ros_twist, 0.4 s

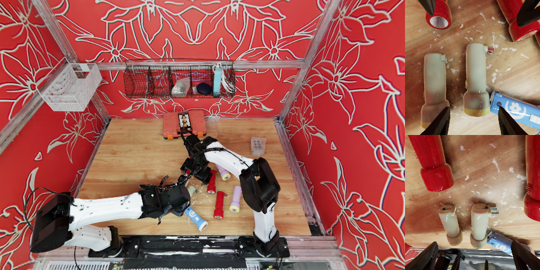R 263 -14 103, -10 29 -95, -44 -87 -22, 91. L 167 45 83, 44 -21 -87, -44 -90 -1, 57. Camera -127 -66 882, 64 1 -77, 0 -100 -1

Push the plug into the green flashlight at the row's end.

right_twist: {linear: {x: 0.000, y: 0.000, z: 0.000}, angular: {x: 0.00, y: 0.00, z: 0.00}}
right_gripper: {position: 0.091}
left_twist: {linear: {x: -0.003, y: -0.010, z: -0.085}, angular: {x: 0.00, y: 0.00, z: 0.05}}
left_gripper: {position: 0.057}
